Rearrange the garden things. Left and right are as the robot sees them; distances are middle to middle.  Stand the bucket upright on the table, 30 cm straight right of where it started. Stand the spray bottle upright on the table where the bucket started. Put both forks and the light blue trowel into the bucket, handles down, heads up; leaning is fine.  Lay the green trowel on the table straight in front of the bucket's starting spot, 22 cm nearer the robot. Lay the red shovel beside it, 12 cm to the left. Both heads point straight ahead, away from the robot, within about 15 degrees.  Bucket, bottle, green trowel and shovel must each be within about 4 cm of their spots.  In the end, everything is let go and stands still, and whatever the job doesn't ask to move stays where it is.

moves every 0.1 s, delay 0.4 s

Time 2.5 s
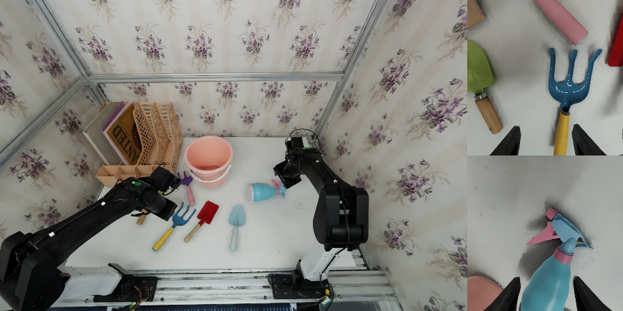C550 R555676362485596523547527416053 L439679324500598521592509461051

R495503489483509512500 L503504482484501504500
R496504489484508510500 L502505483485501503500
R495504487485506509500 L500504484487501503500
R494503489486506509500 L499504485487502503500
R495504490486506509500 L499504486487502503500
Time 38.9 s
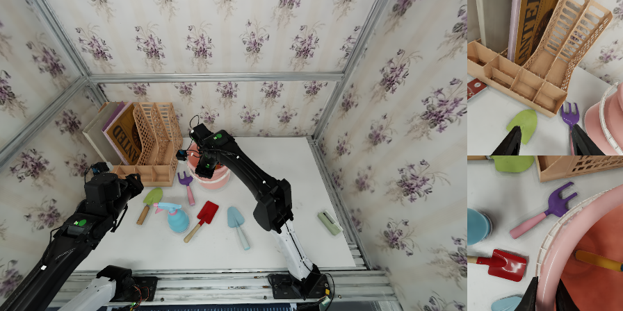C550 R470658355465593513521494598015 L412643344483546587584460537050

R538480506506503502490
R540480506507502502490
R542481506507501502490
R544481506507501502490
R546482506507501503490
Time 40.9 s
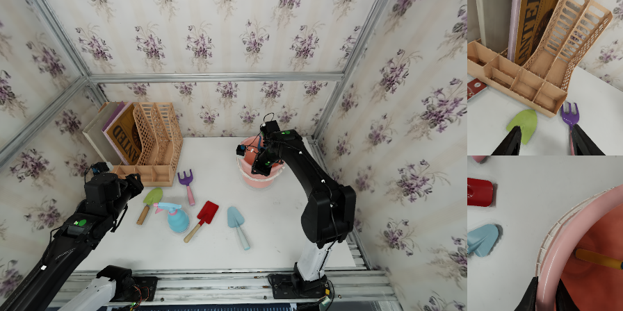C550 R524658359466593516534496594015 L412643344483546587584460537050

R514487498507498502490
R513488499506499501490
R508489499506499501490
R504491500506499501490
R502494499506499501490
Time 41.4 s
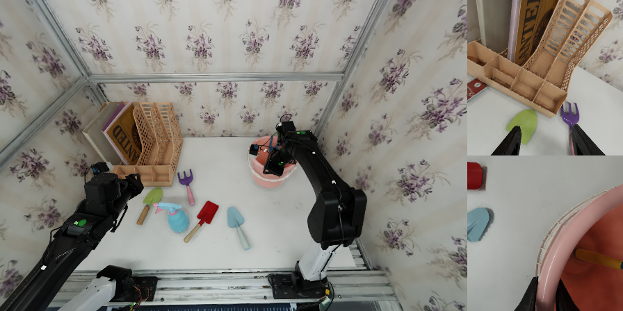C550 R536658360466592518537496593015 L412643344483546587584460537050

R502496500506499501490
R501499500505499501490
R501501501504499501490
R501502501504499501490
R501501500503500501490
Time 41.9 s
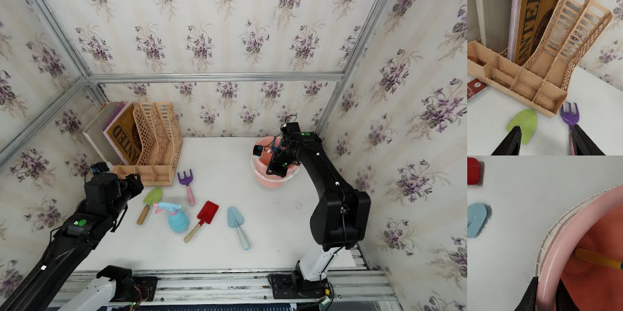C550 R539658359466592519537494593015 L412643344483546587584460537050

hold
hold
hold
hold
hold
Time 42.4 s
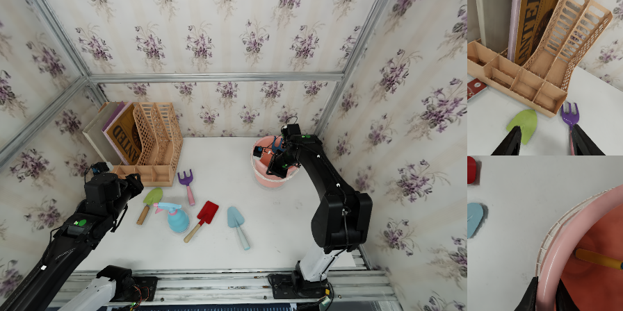C550 R539659360466591522537492593015 L412643344483546587584460537050

hold
hold
hold
hold
hold
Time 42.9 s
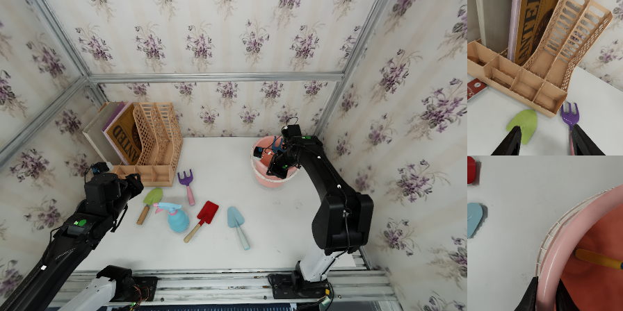C550 R539659359466591523537491592015 L412643344483546587584460537050

R499499500500499500536
R499499500500499500536
R500500500500499500527
R500500498
R500500498
R500501498
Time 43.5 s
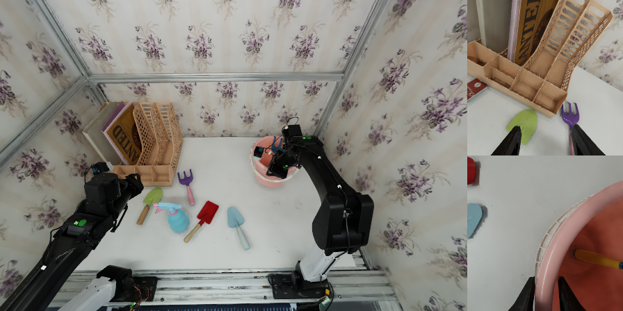C550 R539659360465591523537491592023 L412643344483546587584460537050

R504490495
R509480492
R511469489500502499500 L506499495
R511462488502503499500 L511497490501500501500
R496464485503505499500 L516494483501500502500
R483466485504507499500 L515492477501498504500
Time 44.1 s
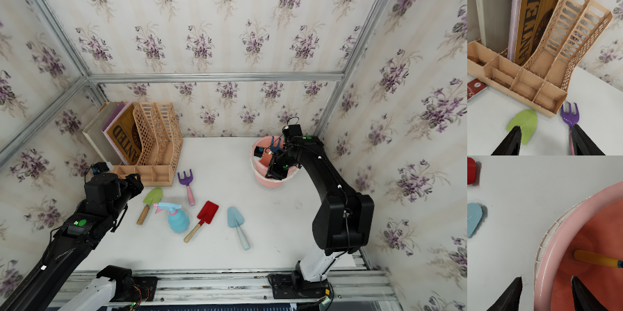C550 R539659360465591523536490593049 L412643344483546587584460537050

R470476488503510499500 L512493475500496505500
R461484491501512500500 L508494475500495505500
R461490496501514500500 L503495477500494505500
R463497501501517501500 L502496476500494506500
R464501504501518502500 L503496475500495507500
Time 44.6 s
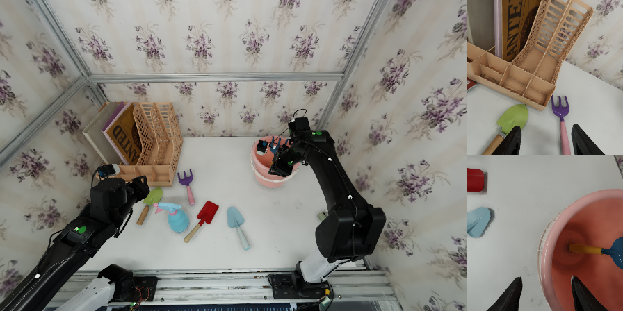C550 R539646356465589528540487591049 L421640339489543589587460530050

R463504505501519502500 L503495474500495508500
R475502507502516502500 L496497481500494507500
R474506509502516502500 L494499481501494508500
R471511511501517502500 L495502479501495509500
R464516511500517502500 L502502475501498510500
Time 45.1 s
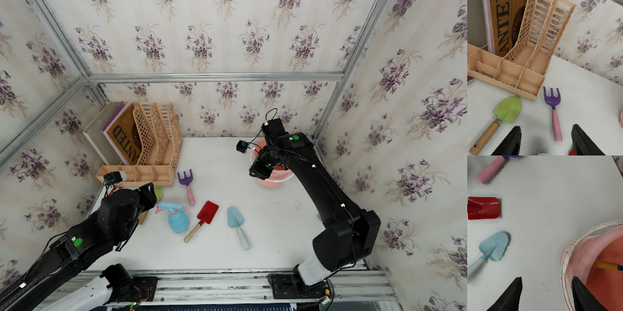C550 R521645352467589530548489587049 L430637331491541591589463526050

R470515510500514501500 L497501481501496509500
R471517512500515502500 L494503483502495509500
R470517513501516502500 L494507482502496511500
R464520513501516503500 L499507478503499511500
R470517511501513502500 L495504484503498510500
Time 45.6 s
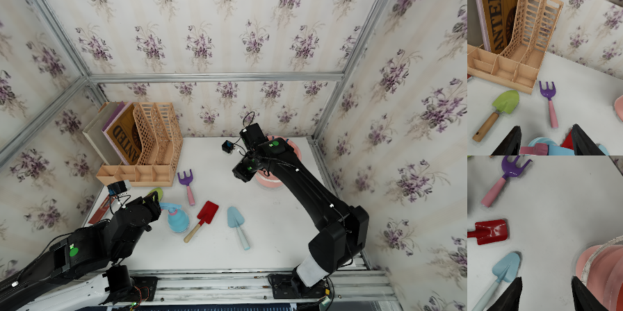C550 R509646351468589534559491580049 L436636323493539592592466522050

R470516512501514502500 L492505486504497510500
R468515513502515503500 L492506487505497510500
R462517514503515504500 L497508483506500511500
R467512512503512503500 L494505488506499510500
R468512513503513504500 L493507491506499510500
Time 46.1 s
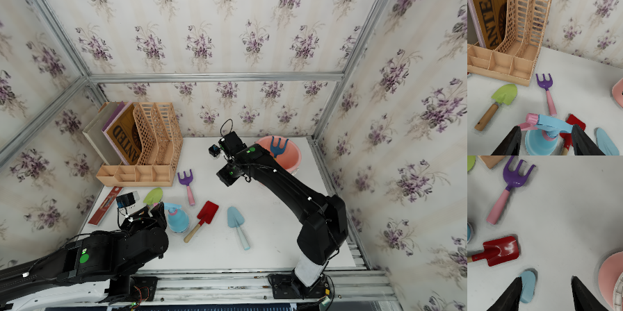C550 R494654351470589533569496573049 L442639315495539592595473517050

R466511515504514504500 L493509493507499509500
R461515515504515504500 L496514491507501511500
R467513512504512503500 L494513494506501512500
R468514511504512503500 L492513497507501512500
R468514512504513503500 L492511500507502511500
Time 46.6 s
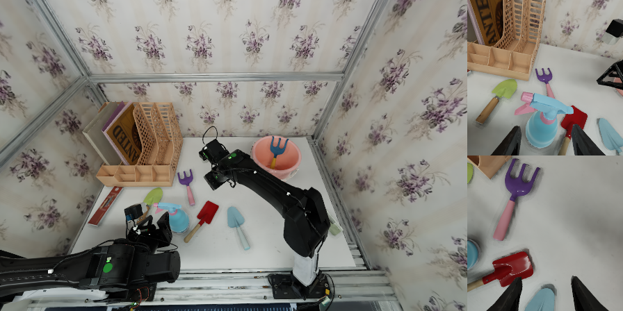C550 R484661351472590533575499566049 L446644309495538593597478514050

R461516514504514503500 L495515499508503512500
R468515511504512502500 L495511500507503511500
R469518509504512502500 L497510503507503510500
R472517510504512502500 L497508505507503509500
R470515513505512502500 L497509506507503510500
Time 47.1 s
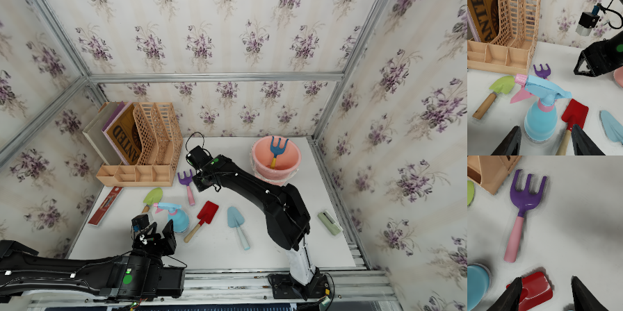C550 R471668352474590536582501557049 L448650306497535594598481511050

R472516511505511501500 L497508506507503511500
R483511509504509500500 L495504505507502510500
R489510509504509500500 L494502507507502510500
R492510510504509499500 L492502508506501511500
R492511510504508499500 L491502509506501511500
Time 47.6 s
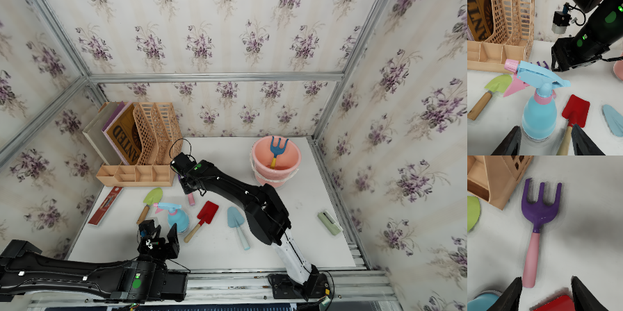C550 R457676353475589539588503548049 L451656305499532595599484506050

R492514508504507498500 L491500508506501510500
R494514506503506498500 L491500508506501510500
R493511507504506498500 L491500508506501510500
R493510508504506498500 L491501507506501510500
R494510508504506498500 L491501507506500510500
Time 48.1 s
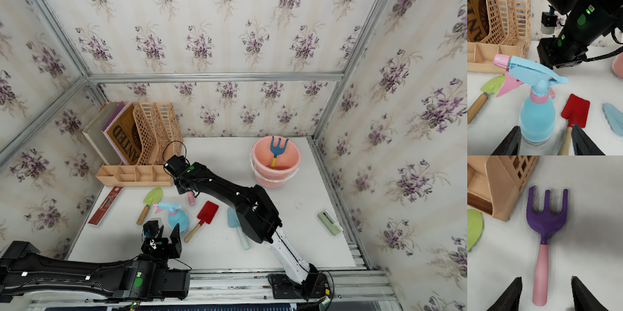C550 R452678355476588541590505543049 L452659307501531595599486504050

R496510506503505498500 L491500506505500510500
R499508504503505498500 L490499505505499509500
R499506504503504498500 L489499504505499509500
R499504504504504498500 L488499504505499509500
R499505504504503498500 L488499504505499509500
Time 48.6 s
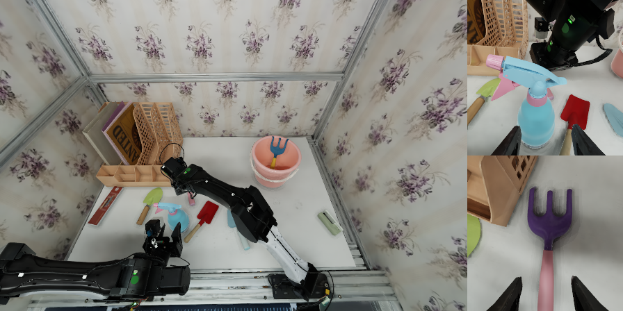C550 R450682356478588542592504540049 L452660308503529596599487501050

R499505504504503498500 L487499503505499509500
R499504504503503498500 L490499503504499507500
R499503504502502499500 L493499502502499506500
R499500504 L495499501501499504500
R501499502 L497500500
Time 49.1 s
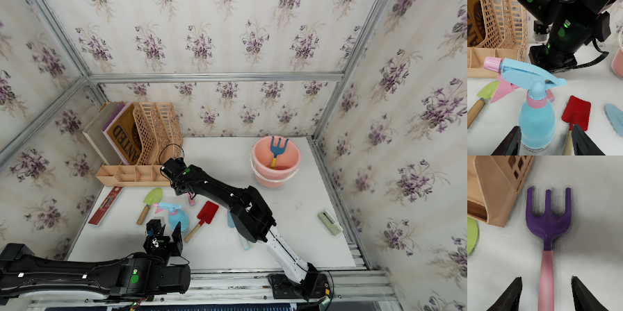C550 R450683356479588543592504538049 L452660309503528596599489501050

hold
hold
hold
hold
hold
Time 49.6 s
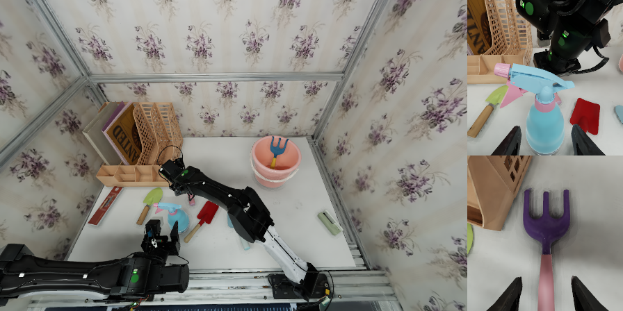C550 R449684357481587546593501536049 L450660309500525597600496502050

hold
hold
hold
R497509504 L502502509
R495518509498500500500 L503505518
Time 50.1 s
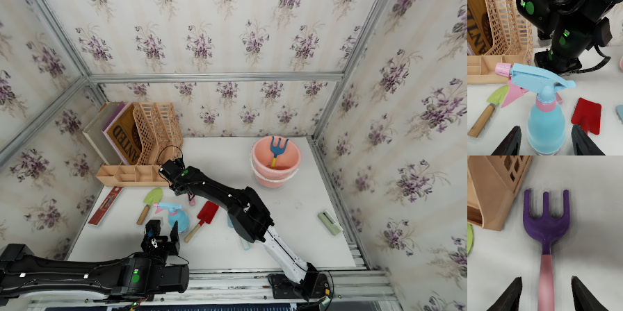C550 R449684357482587546593501536049 L449660309499525597600496502050

R493524512 L502507524
R494526512 L508507522499503499500
R497522511 L514505519499505499500
R496515511 L516503516499506498500
R495508509 L514501512500506497500
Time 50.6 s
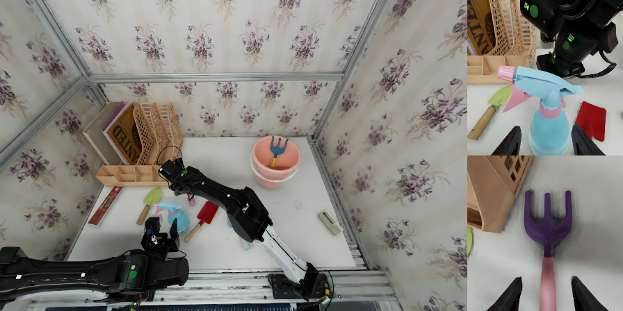C550 R448686358481587546593501536049 L447661313496524597600495505050

R495506508 L513501509500506497500
R496506507 L511501508500506497500
R496508507 L510501509499505497500
R497509507 L508501509499504497500
R497510507 L509502509499504497500
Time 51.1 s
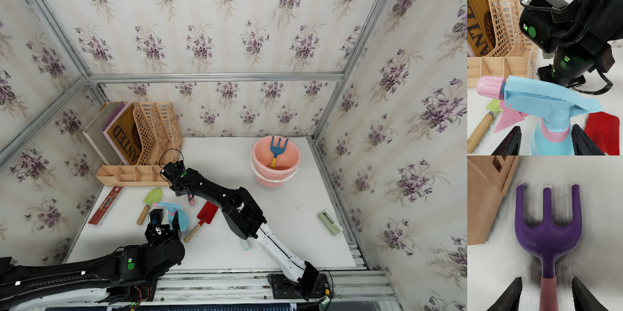C550 R447694361483588544594501535049 L447663319494525597600498506050

R497507506 L508502506500504497500
R498504505 L508502504500504497500
R498501504 L507501502500504497500
R498500504 L507501502500504497500
R498500503 L506501501499504497500
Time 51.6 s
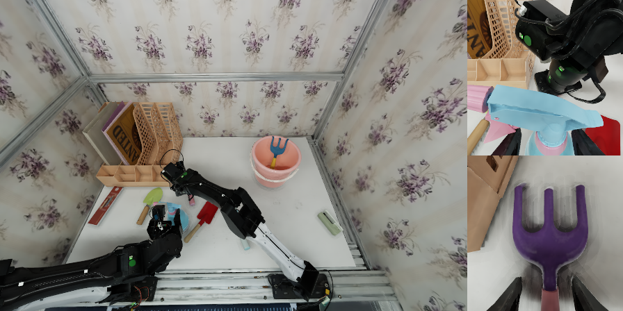C550 R446697363483588544594501535049 L448663323495525597600498505050

R498500503 L506502501499503497500
R499501503 L505500501500503497500
R499502501 L503500500
hold
L501498500
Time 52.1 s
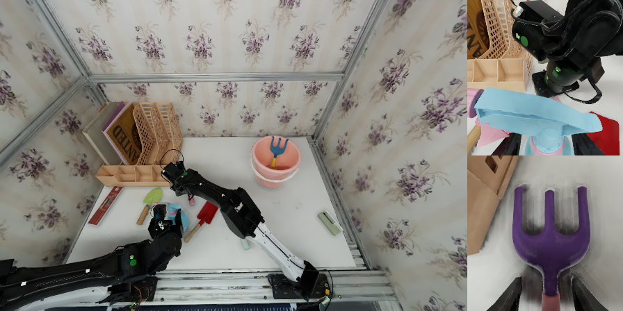C550 R446697364482588544594501535049 L449664323497525597600497504050

L501498500
hold
hold
hold
R500500500500500500460 L500499500500500500460
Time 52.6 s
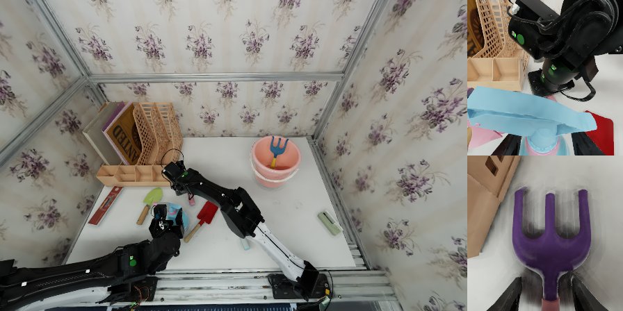C550 R446698364481588544593502536049 L450664323500525597600495501050

R500500500500500500460 L500499500500500500460
R500501500500500500469 L500500500500500500468
R501500500500500500484 L500500500500500500469
R501500500500500500485 L500500500500500500469
R500500499500500500485
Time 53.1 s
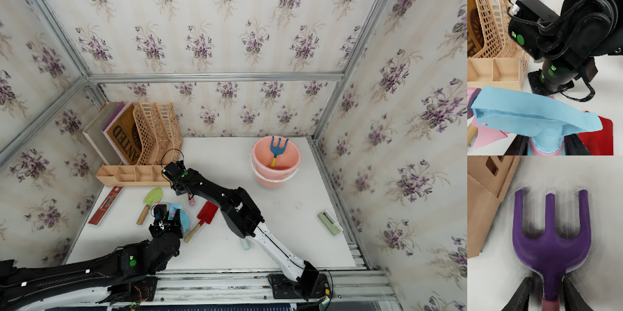C550 R446698364481588544593502536024 L450664323500525597600495501033

R502491495
R504483490
R513474487499499500490
R522466486499497500490
R532461485498497500490
R534457487499497502490
R529458495501498504490
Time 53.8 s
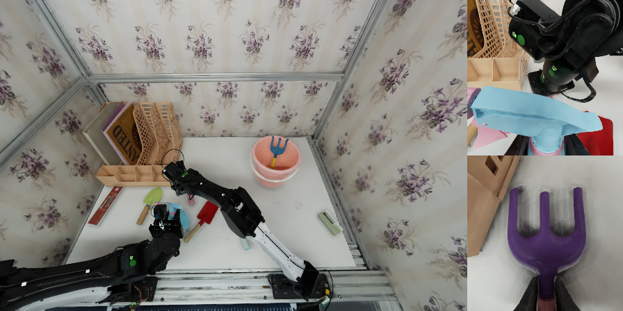C550 R446697364481588544593502536016 L450664323500525597600495501032

R530459496503500505490 L500492500
R531462494503501505490 L499484500
R533466490503501504490 L500478500
R533467490503502504490 L503472507500502500490
R534468490503503505490 L505472512500504502490
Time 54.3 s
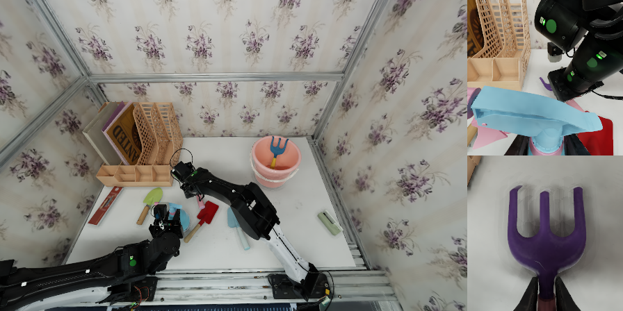C550 R458693357485591538592500538016 L450664323500525597600495501032

R534470489503503505490 L506474515499506503490
R535473487503504504490 L513475523500509503490
R535475486504505504490 L519474530500511502490
R535477485503505504490 L523474535501512501490
R535479484503506503490 L530476538502514500490
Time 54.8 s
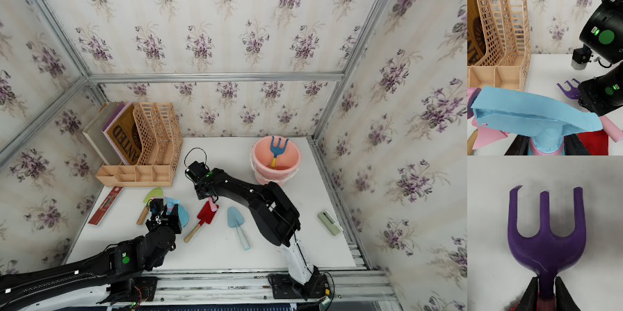C550 R475687352486592538594500535016 L449656325501524597600494501032

R535480485504507503490 L533478540503515499490
R535483484504508503490 L534480542503515498490
R525484490504507503490 L528481529504512497490
R526486490504508503490 L529481529505512496490
R529488488504508503490 L530484532505513496490
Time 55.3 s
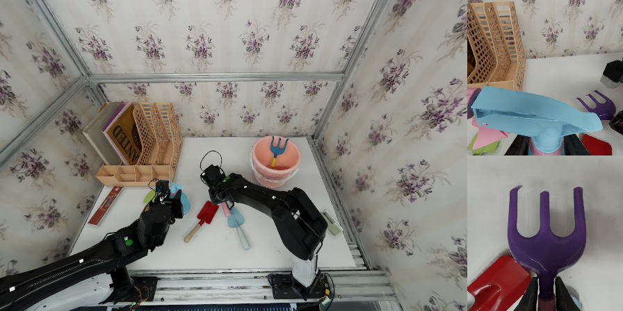C550 R490684345488592538595500531016 L453651338506528596600499494032

R537491482504509502490 L530486542505512496490
R528488489504508502490 L524486532505510496490
R526489490505509502490 L526485531506511496490
R528492487505509501490 L527485533506511495490
R537497480504511500490 L529488542506511496490
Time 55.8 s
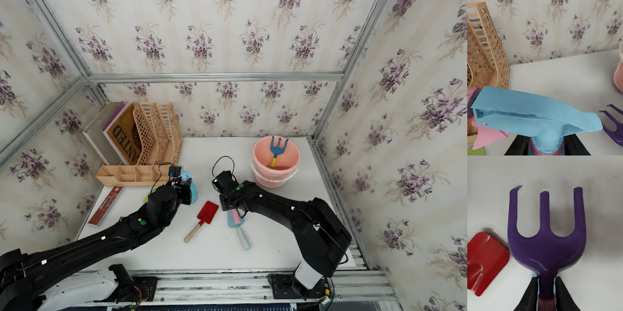C550 R501684337490592538597501525016 L460651350517530594598500482032

R528494487504509501490 L524489532506509496490
R527495489504510501490 L524490531506510496490
R528499487504510501490 L525489533506511496490
R534503481504511501490 L526491542506511496490
R526499487504510501490 L521491532506509496490
